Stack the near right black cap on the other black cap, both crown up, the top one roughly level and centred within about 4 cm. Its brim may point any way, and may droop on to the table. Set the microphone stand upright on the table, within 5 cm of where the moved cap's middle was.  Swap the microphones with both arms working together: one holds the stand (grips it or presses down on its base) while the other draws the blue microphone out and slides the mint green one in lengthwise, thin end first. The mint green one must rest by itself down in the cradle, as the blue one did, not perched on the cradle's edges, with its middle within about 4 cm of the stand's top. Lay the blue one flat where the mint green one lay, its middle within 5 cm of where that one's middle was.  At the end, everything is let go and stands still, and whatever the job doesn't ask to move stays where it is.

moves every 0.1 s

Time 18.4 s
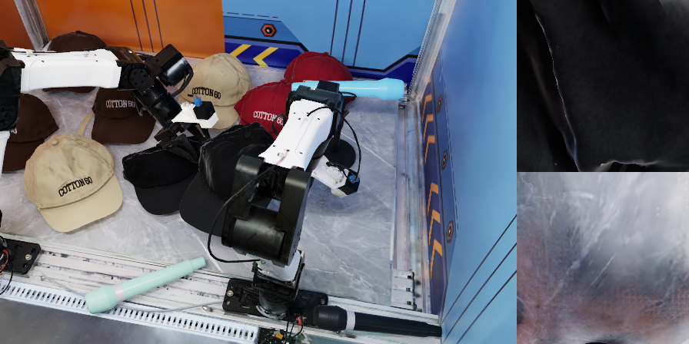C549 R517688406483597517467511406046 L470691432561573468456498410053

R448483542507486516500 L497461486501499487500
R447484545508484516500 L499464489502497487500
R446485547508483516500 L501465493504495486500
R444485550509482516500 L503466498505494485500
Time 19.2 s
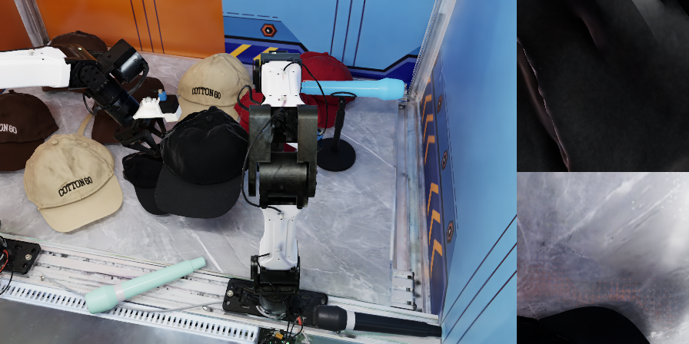C549 R501688424479598506495505400046 L448689435556582489484498401053

R433485544508478518500 L511466510507490484500
R430485541507478518500 L513466512507490484500
R428485537505478519500 L514465515507490484500
R426486532503478519500 L515466516507490484500
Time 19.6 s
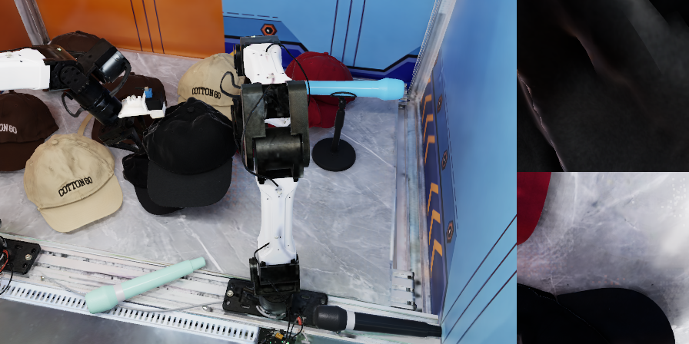C549 R491689437478598503515507401046 L437689437549587503505500400053

R426486526502478519500 L518466516507490483500
R428487519500480519500 L522466516507492482500
R432487513499482519500 L527466516507494481500
R440487505499486519500 L534466516508498480500
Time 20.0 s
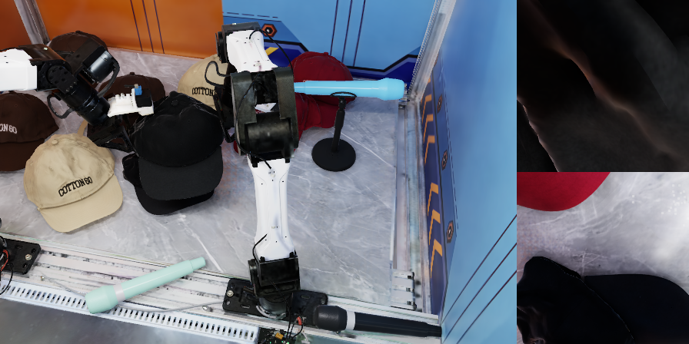C549 R483689446478598501529507405046 L429688438543590509520501402053

R442487501498488519500 L536466516509500479500
R442487499498488519500 L537466517509501479500
R441487499498488519500 L537466518509500479500
R442488497497489519500 L538467518509501479500
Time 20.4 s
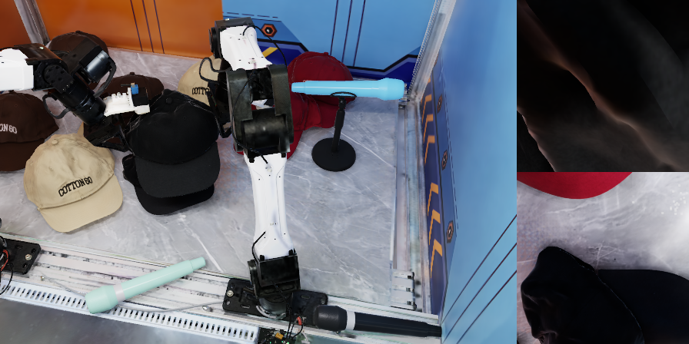C549 R480689449478598500535508406046 L427688438540591511525501403053

R443488496497489519500 L539467519509501478500
R443488495497489519500 L540466520510501478500
R443488494496489519500 L539466520510501478500
R443489493496490519500 L540466520511501478500
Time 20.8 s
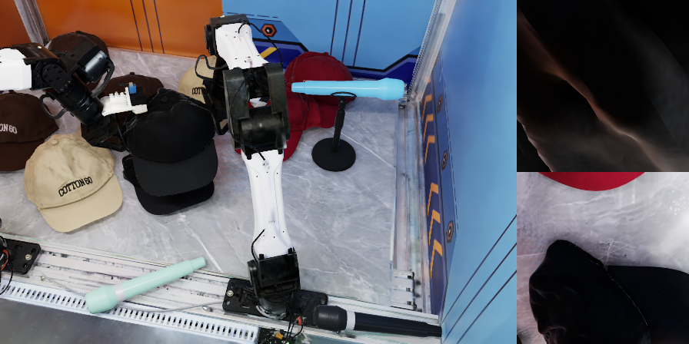C549 R478689451478598499538508408046 L425688438538592512529501404053

R446489491496491519500 L542466520511503477500
R448489488496492519500 L544466520511504477500
R450489487495493519500 L545466520511505477500
R450489488495493519500 L545466521511505477500
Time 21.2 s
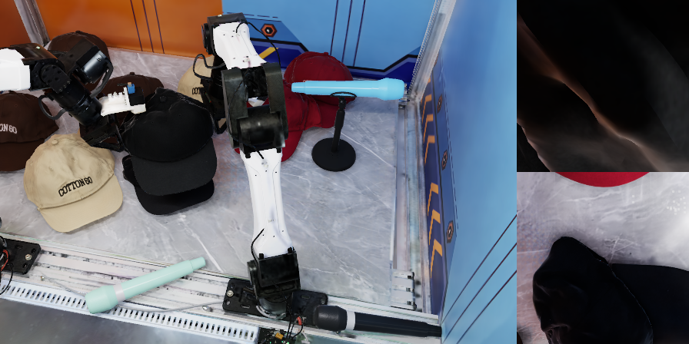C549 R477689452478598499540508409046 L424688438537592513531501405053

R450489488495493519500 L545466521511505477500
R451489487496493519500 L545466521511505477500
R451489487496493519500 L546466520511505476500
R451489487495493519500 L546466520511505477500
R450495487495493519500 L545472521511505477500
R449501487496493519500 L544478521511505477500
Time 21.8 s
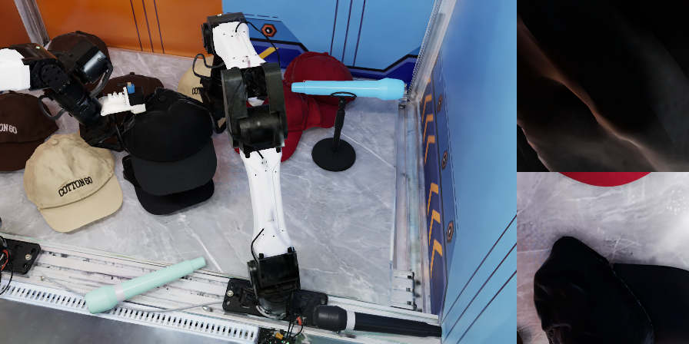C549 R476689452479598499540508409046 L424689438537592512531501405053

R449512488496493519500 L544488522512505476500
R450519489496494519500 L544494523512505476500
R452511490496494519500 L547485525513506475500
R454509492497495519500 L549482527513506475500
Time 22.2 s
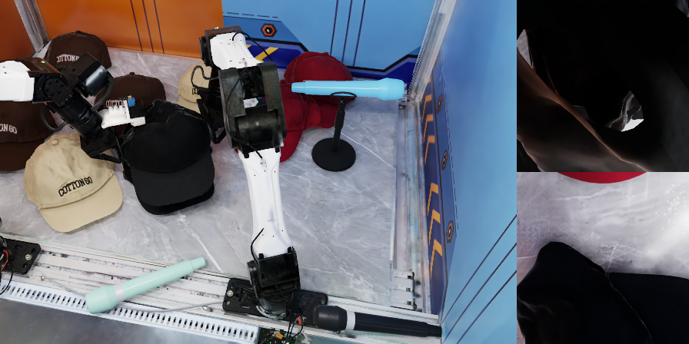C549 R474696451478597497541507409046 L422696437535593511532500405053

R456508493497495518500 L550481528514506475500
R456512491497495518500 L550484527513506475500
R457506491497495518500 L551480527513506475500
R457505491497495518500 L551479527513506476500
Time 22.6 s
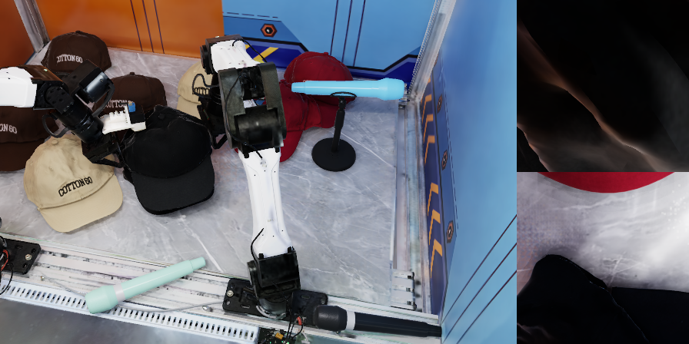C549 R474701451477597498541508409046 L422700437536593512532500405053

R457502491497495517500 L551478527513506476500
R457503491496495517500 L551478527513506476500
R457503491496495517500 L551479527513506476500
R457504491496495517500 L551479527513506476500
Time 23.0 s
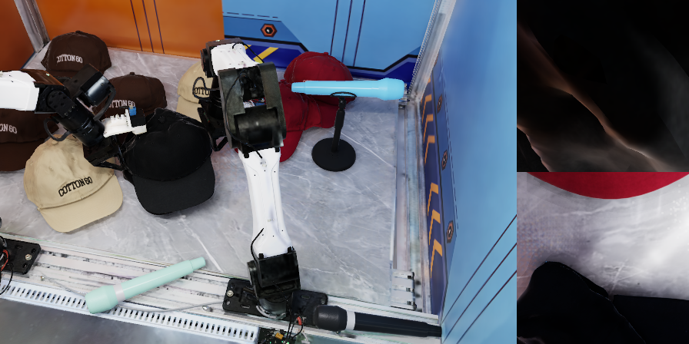C549 R474703452477597498541508409046 L422703437536592513532500405053

R457506490496495517500 L551479526513507476500
R457504490496495517500 L551477525512507476500
R458503489495495517500 L551476524512507476500
R458501487494495517500 L551475523512507476500
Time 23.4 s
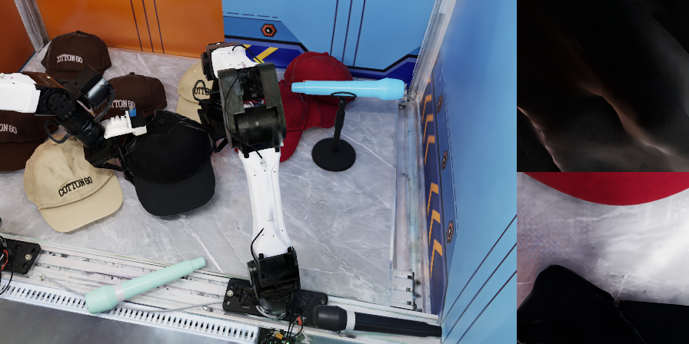C549 R474704452476597500541510409046 L422704438536592514533501406053

R458500487494495517500 L551474523512507477500
R458499487494495517500 L551474523511508477500
R458499486494495517500 L551473523511508477500
R458499487494495517500 L551474523511508477500
R458499486494495517500 L551473523511507477500
R458499486494495517500 L551473523511508477500
R469499490495496513500 L538480517509506482500
R479499493497497508500 L526487511506504488500
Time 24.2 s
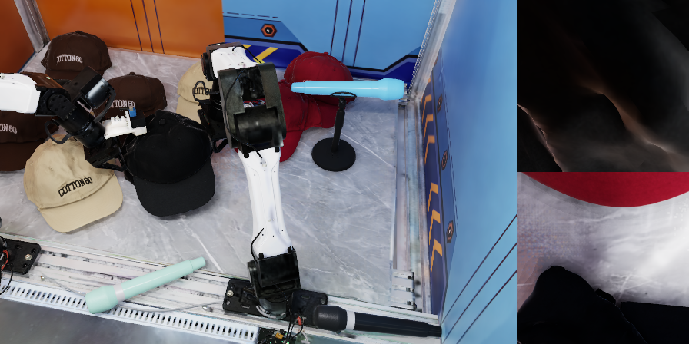C549 R474705453476597500541510410046 L422704438536592514533501406053

R489499496498499504500 L513493505503502494500
R499500499500500500500 L501500500500500500500
R504499501 L498498499
R509499502 L494497498
R514493504 L492490497
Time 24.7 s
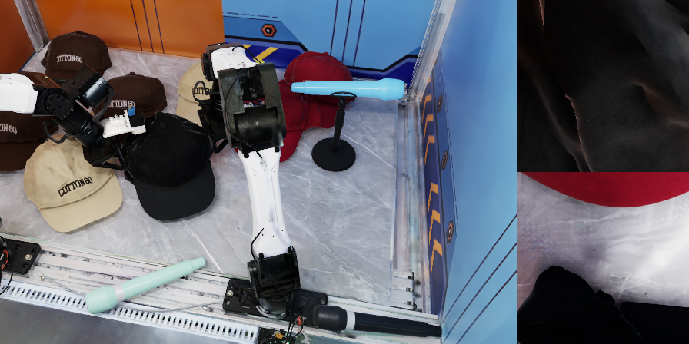C549 R474705453476597500542510410046 L422703438537592515533502406053

R517487505 L490485496
R517477501501499500500 L491478495
R512469497503498498500 L492471495
R511454488505496494500 L494455492499500501500
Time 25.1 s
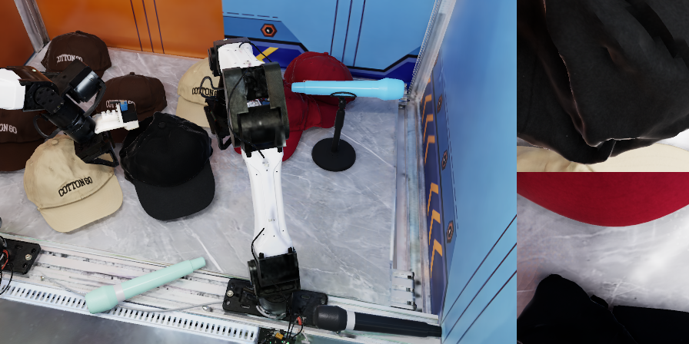C549 R478702452478597499542508410046 L419696436537592515533502406053

R514437484509495491500 L493445487
R522426483513494488500 L495446475497499502500
R528425481514492485500 L497454464496498504500
R534439481512493484500 L500473455495497506500
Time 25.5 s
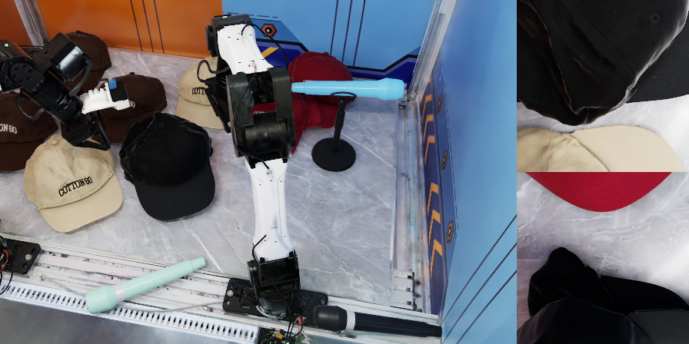C549 R483682448487599510547515413046 L420678429540590516532502405053

R537451483510493483500 L501485456495496507500
R537460485509494484500 L502491461496494507500
R536461488510494485500 L505491465497493506500
R537459489511494485500 L508490466498492504500
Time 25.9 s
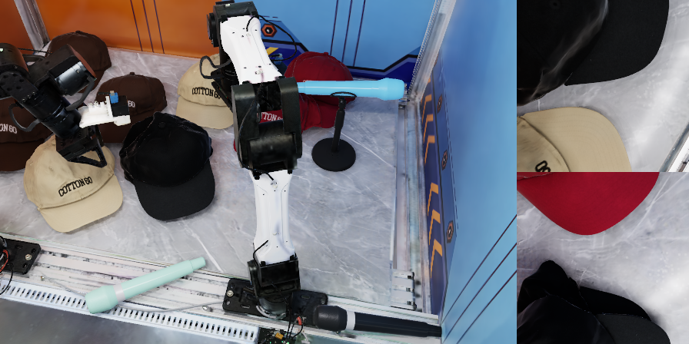C549 R492672444500598517555515418046 L423675413535593511531500405053

R539457490512494485500 L510490465499492503500
R531466493509496489500 L506493478500492502500
R531467494510496489500 L507492479500491502500
R533468494510495488500 L509492476501491502500
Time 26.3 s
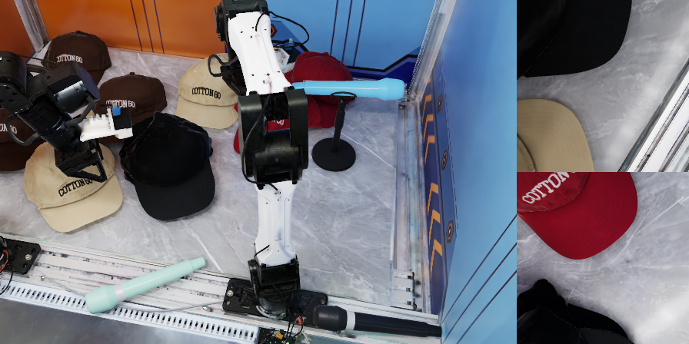C549 R500664441509596525560515422046 L425673403533594511534499406053

R537464491511495487500 L513490467501493502500
R531470492509496489500 L511495478500493503500
R532473492509496488504 L510497480500492504506
R535476492509495487500 L511498477501491505506
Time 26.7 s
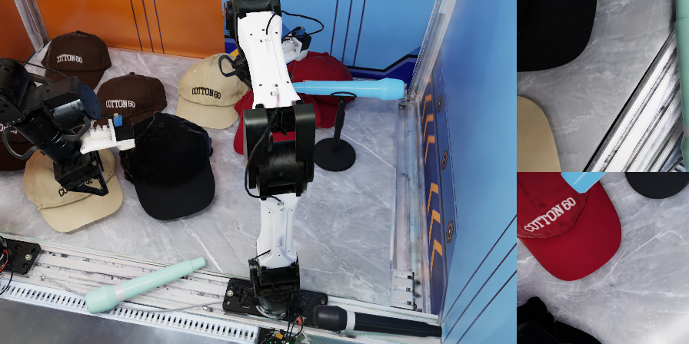C549 R508656438517593533565515426048 L429670392532594510536498407057

R540475492510495486500 L514495467501493504500
R532477495510496489500 L511497477501494503500
R533476497511496489506 L510497480502492503500
R535478498511495488506 L511497477502492504500
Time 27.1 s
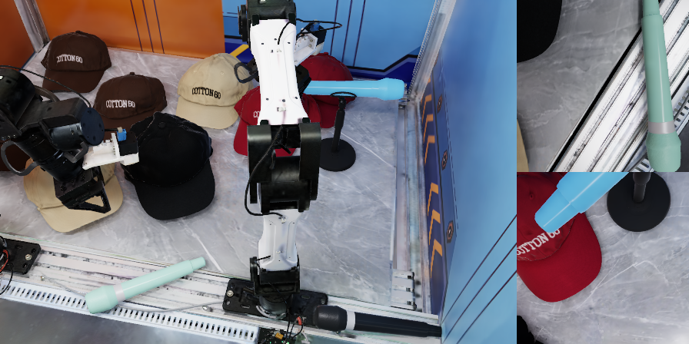C549 R517652435524589539569513429053 L432668381530595510538497407058

R542477497512495486500 L516495467502494504500
R532478500511495488500 L512498477502495503500
R533477500512494488507 L511499479502493504500
R535478501513494487507 L510498477503493504500
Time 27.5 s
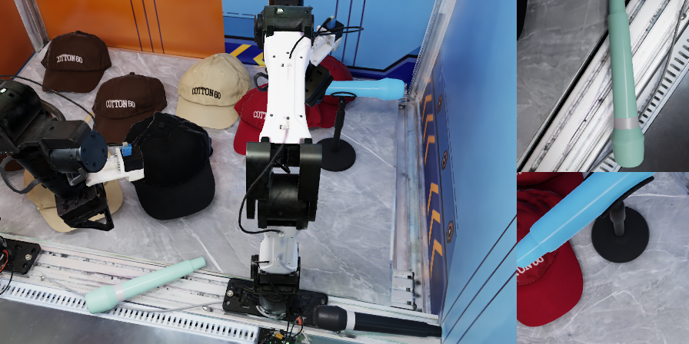C549 R528649433530583546573511432059 L436666371529595509540497408058

R540480499513495487500 L514497471503494504500
R531478502512494489500 L511500475503495504500
R525477505512493490507 L505503491503495504500
R521479507511493491507 L501504503504495503500
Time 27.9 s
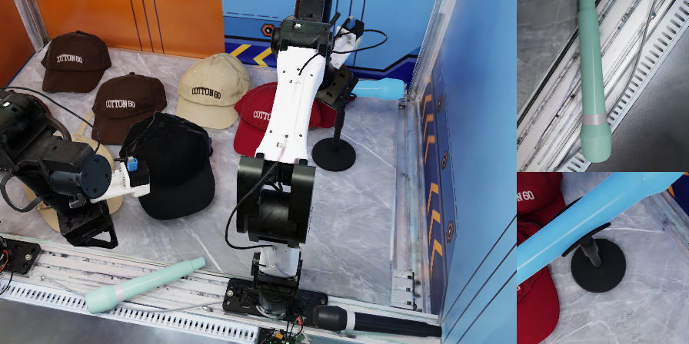C549 R538647430537577552575508435065 L440665362528596508542496409058

R520482505510494492505 L501504506504497503500
R517481504510494493500 L502504505504498502500
R514481505510495494500 L502504505504498502500
R512482505510495494500 L503504505504498502500
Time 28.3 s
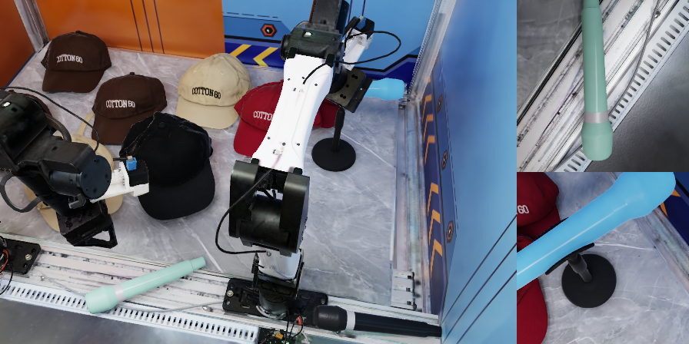C549 R543646430538574555577507437068 L439665362527596509543496410058

R511483505509496495500 L503503505504499502500
R511483504509496495500 L503504505504499502500
R511482504509497495500 L503504505504499502500
R509483504509497495500 L503503505504499502500
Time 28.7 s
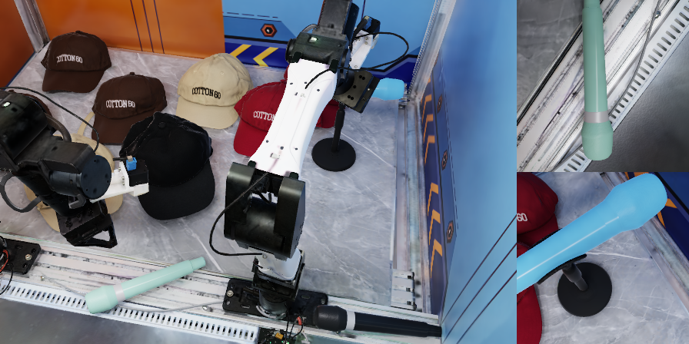C549 R546645429539571558579506439068 L439665362527596509543496410058

R506483505508497496500 L503503505504499502500
R504484505508498496500 L503504505504499502500
R504485505507498497500 L503503504504499501500
R503485504507499497500 L504503504504499501500
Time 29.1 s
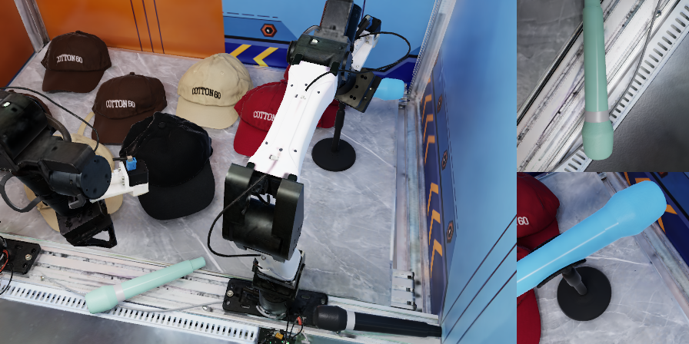C549 R547644430539570560580506440068 L439665362527596509543496410058

R503485504507499497500 L504503504504499501500
R503485504507499497500 L504503504504499501500
R503486504507499498500 L504503504504499501500
R503486504506499498500 L504503504504499502500
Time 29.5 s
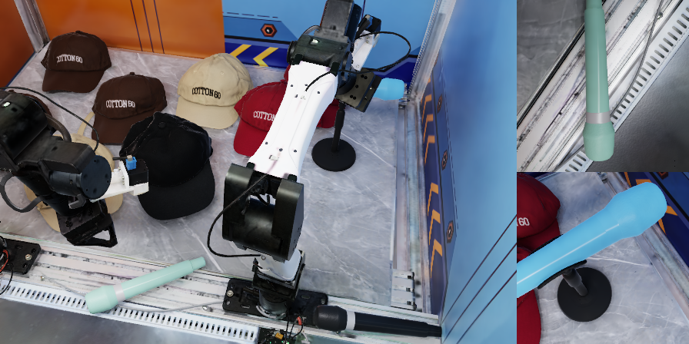C549 R547644430539570560580506441068 L439665363527596510544497410058

R503486504506499498500 L503503503503500502500
R503486503506499498500 L502503502
R503486503506500498500 L500503502
R504486503506500498500 L500502502
R504486503506500497500 L500502502
R504486503506500497500 L500502502
R504486503506500498500 L500502502
R504486503506500498500 L500502502
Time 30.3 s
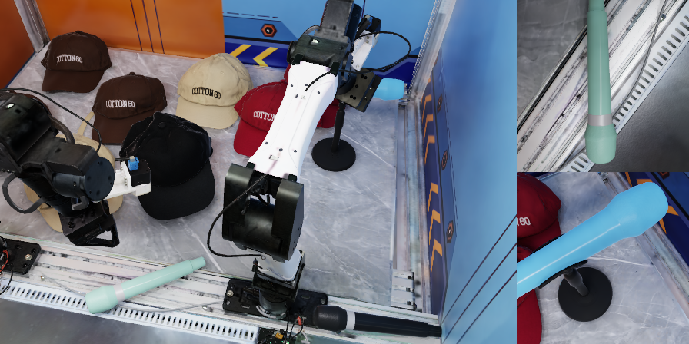C549 R547644430539570560580506441068 L440665363526596511544499410058

R504486503506500497500 L501502502
R504486503506500497500 L501502502
R504486503506500497500
R504486503506500497500
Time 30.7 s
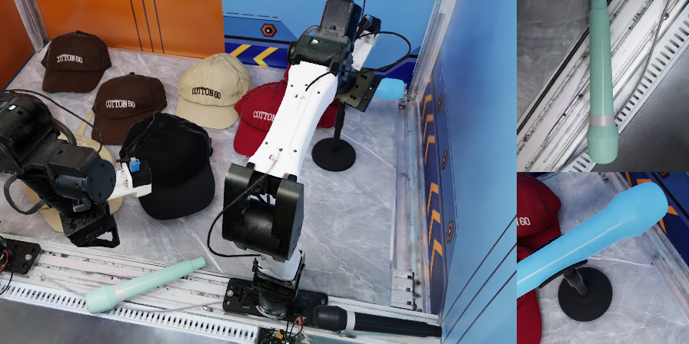C549 R547644430539570560580506441068 L440666363525596512544500410058

R504486503506500498500
R503487503506500498500
R502489502505500498500
R501491502504499499500
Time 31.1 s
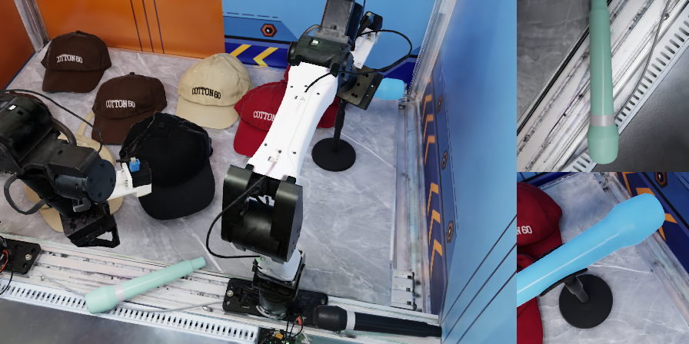C549 R547642430540567562580507441068 L440666363525596512544500410058

R501493502503499499500
R501494502
R500494502
R500494502
R500497505503503500500 L498511499
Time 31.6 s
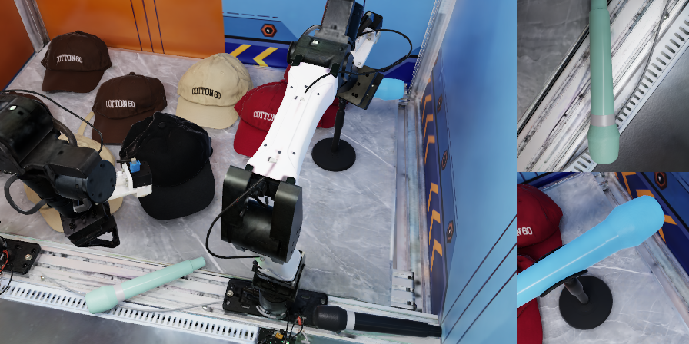C549 R548642430540567562580507441068 L440666363525596512543500410058

R499499508504507501500 L497522498500499500500
R499502512504512502500 L494536497
R499507515504516504500 L494539496499498497500
R502510516504519504500 L496537494498498494500
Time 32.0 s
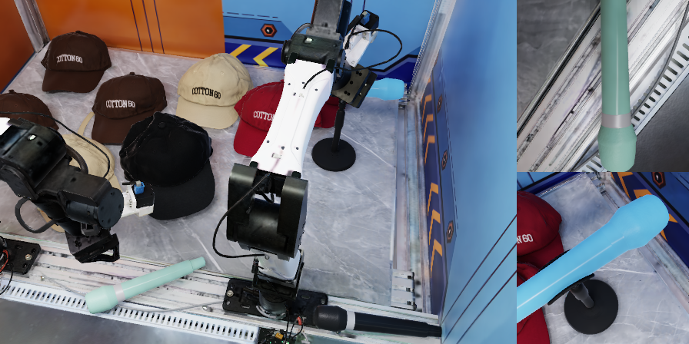C549 R546644433544567560575509435068 L436679364519597515543506410058

R504506511504516503500 L501520494497497492500
R504504510505517503500 L504521494496497492500
R504504511505518503500 L503526493496496492500
R502506514505519503500 L498536494497497494500
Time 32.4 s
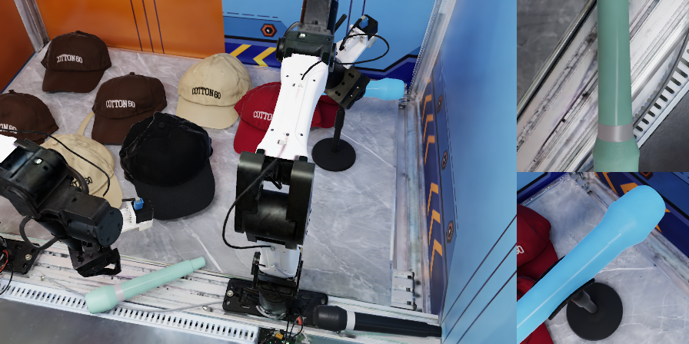C549 R545647436550568554565512425068 L435690363520597515543505410058

R503503511505515502500 L500525494497497494500
R503499510506516502500 L503524493497497493500
R503497511507518502500 L504527493497497492500
R501500514506519503500 L499536494497497494500
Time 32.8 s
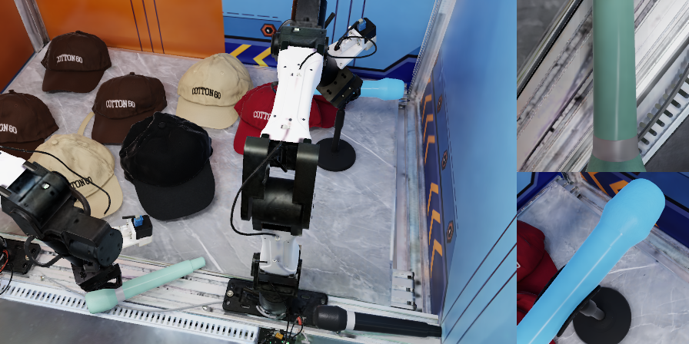C549 R545649439554568550555516418068 L434698362521597515544504410058

R500506516505523504500 L502539496497497495500
R500510515504526505500 L509540497497497494500
R501506509504521503500 L511529497497497495500
R502507507504522503500 L512530499498497496500
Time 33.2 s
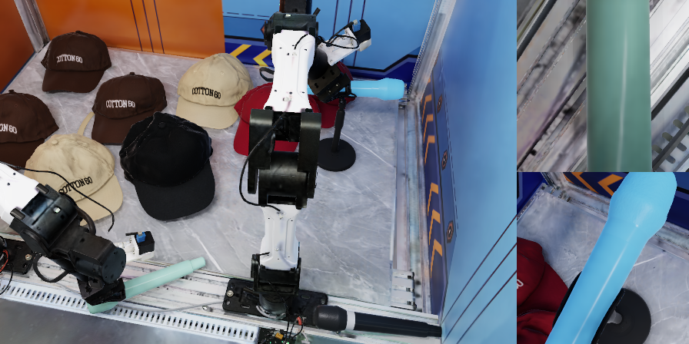C549 R544653446560569541536522409068 L433711362522596515544503410058

R502507506504525503500 L514530501498498496500
R500508513504528504500 L510525502498498497500
R498514514503529504500 L505517503498498498500
R500518509502528504500 L504505501498499497500
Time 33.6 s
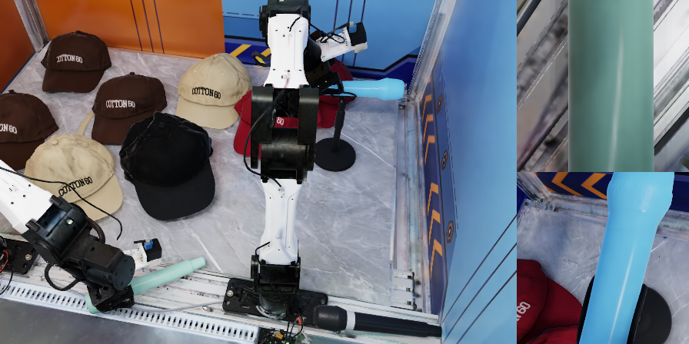C549 R543656453563571531516527405068 L435718362523596515545503411058

R503518505502527504500 L503502500498499497500
R509518502501522502500 L500502501
R512518500500517501500 L498503502
R513516497499512499500 L497503502
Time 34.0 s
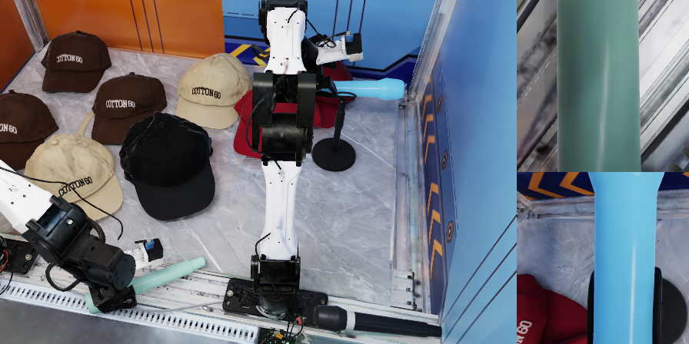C549 R543663457565574520494531405068 L437718361525596514545501411058

R514513497499508498500 L497503502
R516511497498506498500 L497503502
R515512497497504498500 L497503502
R514512498497503497500 L497503502
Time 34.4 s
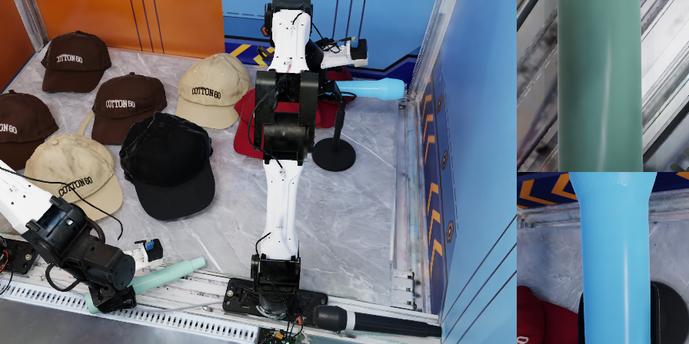C549 R546665457565574518490532406068 L436718362525596514545501411058

R512513498497502498500 L497502502
R511513498496502498500
R511510499496501498500
R510509499496501498500
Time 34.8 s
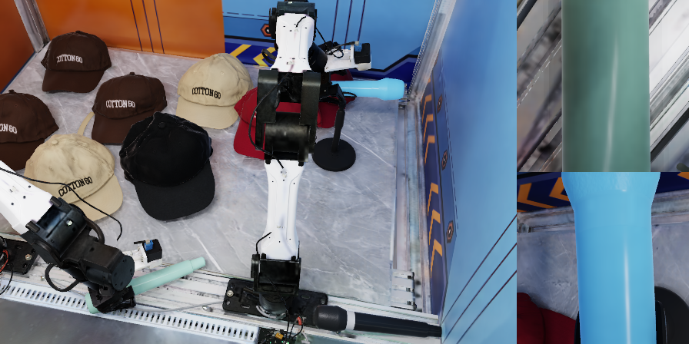C549 R548667458566573518488533406068 L436719362525596514545501411058

R507510498496501498500
R505509497495501498500
R505508496495501498500
R505507496495501498500
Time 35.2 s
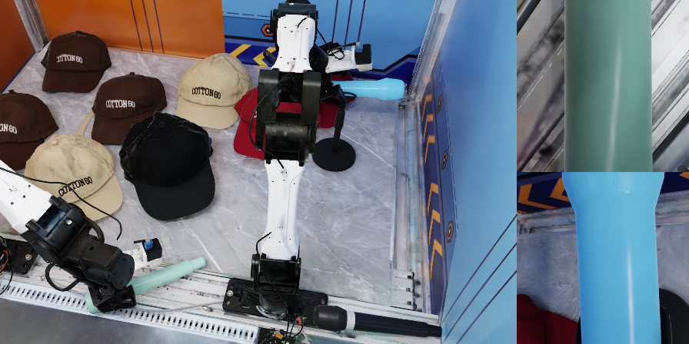C549 R549667458566573518488533406068 L436719362526596513546500411058

R504507496495501498500
R505507496495501498500
R505507496495501498500
R505507496495501498500
R504507495495501498500
R504507495494501498500
R504507495495501498500
R504506495495501498500
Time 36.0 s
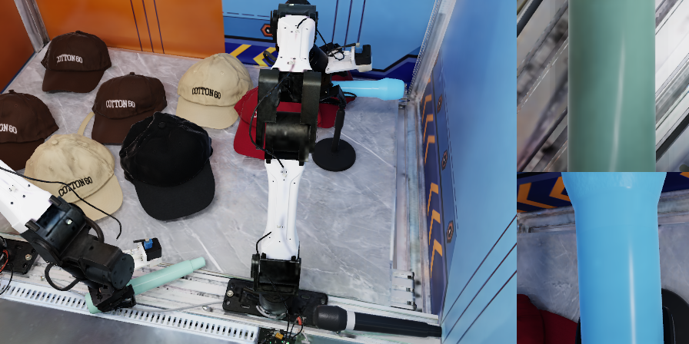C549 R549668458566573518488533406068 L436719362525596513546500411058

R504504495496501498500
R504504495496501498500
R504504495496501498500
R504504495496501498500
R504504495496501498500
R504503496496501498500
R504503496496500498500
R503503497497500499500
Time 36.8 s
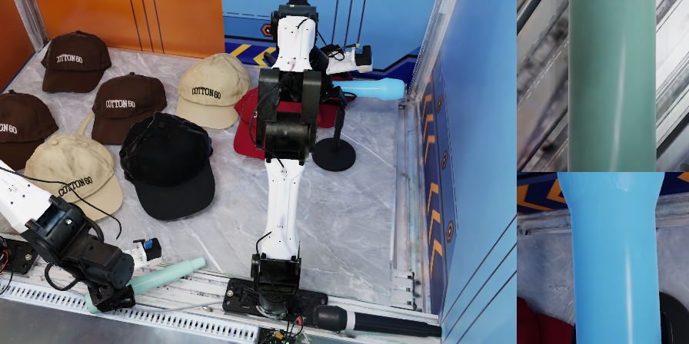C549 R549669458567573516489532406068 L436719362525596513546500411058

R502501498
R502501498
R501500498
R501501499
hold
R501500496499500499496 L502498498
R501499494 L503496497
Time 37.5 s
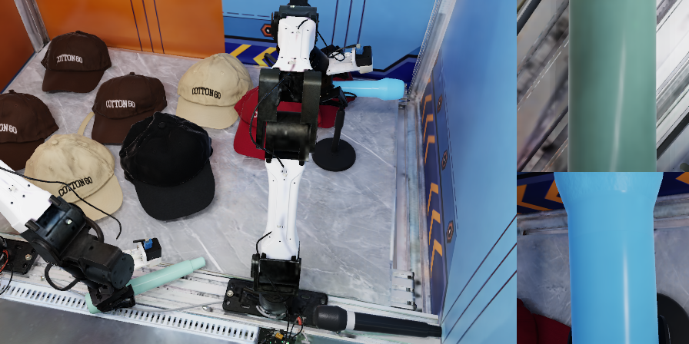C549 R550669458567573516489531406067 L436719362525596513546500411058

R501499494499500499460 L503496497500500500460
R501495495500500499460 L503496497500500500460
R501492497501500499471 L503497498500500500477
R501492497501501499480 L503498498500500500483
